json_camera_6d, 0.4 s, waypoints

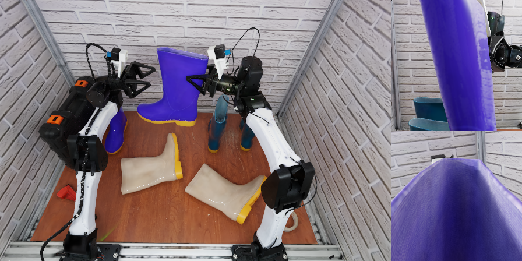R -10 -183 658, -95 -29 12, 29 -67 68, 51. L -165 -190 705, 98 -10 -19, -5 75 -66, 89. Camera 868, 4 -64 -77
{"right": {"position": [-0.010, -0.183, 0.658], "rotation": [0.114, -0.686, -0.719, 0.293, -0.669, 0.684], "gripper": 0.051}, "left": {"position": [-0.165, -0.190, 0.705], "rotation": [-0.206, -0.656, -0.726, -0.049, 0.748, -0.662], "gripper": 0.089}}

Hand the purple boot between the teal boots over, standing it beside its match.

{"right": {"position": [-0.002, -0.201, 0.658], "rotation": [0.157, -0.618, -0.770, 0.122, -0.762, 0.636], "gripper": 0.010}, "left": {"position": [-0.165, -0.191, 0.706], "rotation": [-0.207, -0.651, -0.730, -0.042, 0.751, -0.659], "gripper": 0.090}}
